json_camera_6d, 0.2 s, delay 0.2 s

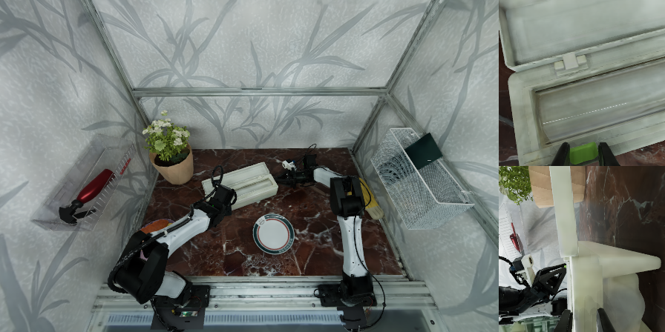R 136 71 1013, -99 13 9, 15 60 79, 19. L -131 171 902, -8 1 100, 99 -9 8, 21. Camera 898, 0 -63 -77
{"right": {"position": [0.136, 0.071, 1.013], "rotation": [-0.052, -0.792, 0.608, 0.149, 0.596, 0.789], "gripper": 0.019}, "left": {"position": [-0.131, 0.171, 0.902], "rotation": [-0.093, -0.996, 0.000, 0.992, -0.093, 0.081], "gripper": 0.021}}

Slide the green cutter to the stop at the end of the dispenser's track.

{"right": {"position": [0.137, 0.080, 1.023], "rotation": [-0.035, -0.768, 0.639, 0.192, 0.622, 0.759], "gripper": 0.018}, "left": {"position": [-0.070, 0.150, 0.917], "rotation": [-0.099, -0.995, 0.003, 0.992, -0.099, 0.082], "gripper": 0.016}}
